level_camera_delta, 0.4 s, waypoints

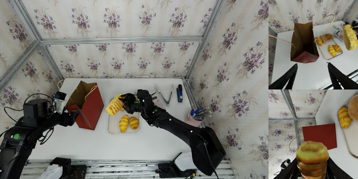R -81 614 449, -81 29 51, 23 96 -17, 56. L -318 564 353, 25 59 76, 95 -1 -31, 74. Camera 862, 0 75 66, 100 0 0

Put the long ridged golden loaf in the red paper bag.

R500500500500500500484 L608513491514517456501
